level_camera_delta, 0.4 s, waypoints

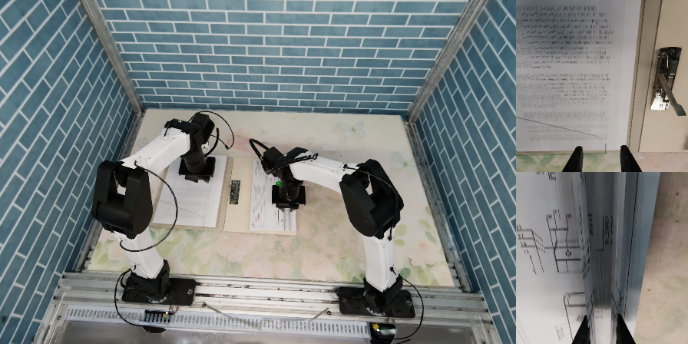R 85 865 449, 1 100 -3, 100 -2 -4, 19. L -188 792 516, 0 100 8, 100 1 -6, 31. Camera 906, -1 82 57, 100 1 0

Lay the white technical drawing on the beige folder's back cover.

R481498505506503502481 L500500500500500500499
